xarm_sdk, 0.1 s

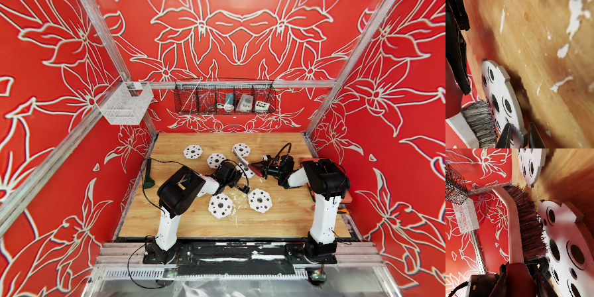R 406 -106 73, 34 93 -16, -22 -9 -97, 30. L 378 -30 28, 54 -60 -59, -40 43 -81, 15. Camera -60 64 791, 64 1 -76, 0 -100 -1
right.set_servo_cartesian([406.4, -106.0, 73.3, -99.2, 9.9, -21.9])
right.set_gripper_position(276)
left.set_servo_cartesian([377.7, -29.9, 28.1, -125.9, -0.5, -137.4])
left.set_gripper_position(134)

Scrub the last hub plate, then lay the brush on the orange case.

right.set_servo_cartesian([393.8, -113.8, 68.2, -98.9, 10.4, -21.1])
right.set_gripper_position(0)
left.set_servo_cartesian([379.9, -30.4, 29.7, -126.1, -0.1, -137.5])
left.set_gripper_position(95)
